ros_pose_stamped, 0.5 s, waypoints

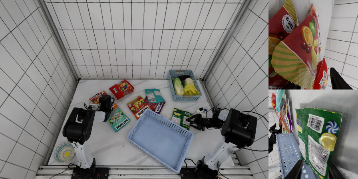R 311 -320 29, 33 75 -57, -23 -52 -82, 46. L 473 285 61, 83 27 -48, 45 15 88, 47. Camera -126 55 890, 65 0 -76, 0 -100 0
right_pose: {position: {x: 0.3115, y: -0.3205, z: 0.0287}, orientation: {x: -0.867, y: 0.182, z: -0.093, w: 0.455}}
right_gripper: {position: 0.0455}
left_pose: {position: {x: 0.4730, y: 0.2851, z: 0.0607}, orientation: {x: 0.503, y: 0.697, z: 0.412, w: 0.301}}
left_gripper: {position: 0.0466}

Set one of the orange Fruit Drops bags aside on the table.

right_pose: {position: {x: 0.3083, y: -0.3194, z: 0.0281}, orientation: {x: -0.867, y: 0.182, z: -0.082, w: 0.456}}
right_gripper: {position: 0.0464}
left_pose: {position: {x: 0.4727, y: 0.2855, z: 0.0593}, orientation: {x: 0.502, y: 0.699, z: 0.413, w: 0.298}}
left_gripper: {position: 0.0459}
